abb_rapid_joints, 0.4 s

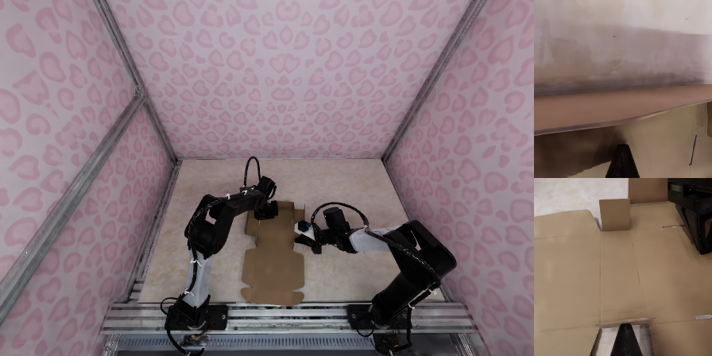R joints 25 97 33 14 -43 -38, 257 -52 47, 13 82 -56, 99 -16 -2, 0. L joints -29 121 80 -28 14 -30, 389 44 16, 18 -37 -91, -5 -93 37, 0. Camera -113 73 892, 63 0 -77, 0 -100 0
T_ROB_R: MoveAbsJ [25.4,97.1,33.2,14.5,-43.0,-37.6], vmax, fine, tool0;
T_ROB_R: g_MoveTo 0.0;
T_ROB_L: MoveAbsJ [-29.4,121.3,80.4,-28.3,13.7,-30.5], vmax, fine, tool0;
T_ROB_L: g_MoveTo 0.0;

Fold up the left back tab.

T_ROB_R: MoveAbsJ [24.6,97.9,32.9,13.7,-44.7,-40.9], vmax, fine, tool0;
T_ROB_L: MoveAbsJ [-29.4,121.5,79.7,-29.9,13.4,-30.4], vmax, fine, tool0;
